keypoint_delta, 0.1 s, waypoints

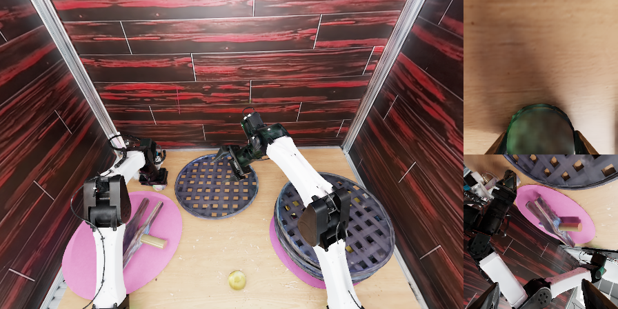R -53 558 476, -79 61 -4, 42 50 -76, 76. L -345 779 594, 1 98 21, 100 0 -1, 59. Camera 796, -2 71 70, 100 3 0

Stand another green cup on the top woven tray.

R500500501500499499501499499 L501468496494501498503500499
